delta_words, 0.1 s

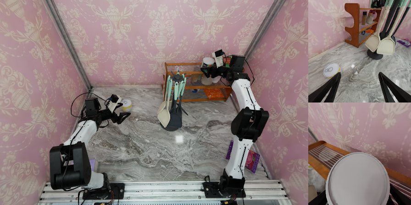R 333 552 740, -52 32 79, 84 1 54, 81. L -164 666 496, 75 34 57, 61 -3 -79, 85. Camera 857, 1 77 63, 100 -1 0

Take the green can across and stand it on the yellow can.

R up 6 near 2 tipaway 0 close 15 L right 35 up 25 near 38 tipaway 1 cw 10 tipright 1 close 1
